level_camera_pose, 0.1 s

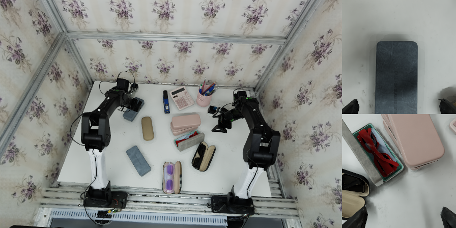R 245 866 498, -58 81 9, 18 2 98, 86. L -219 920 657, 18 89 42, 91 1 -41, 92. Camera 995, 1 84 54, 100 -1 0
R561717374442581509518502598086 L445730414518589542591501459092

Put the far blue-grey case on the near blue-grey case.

L445730416519589542591501458092
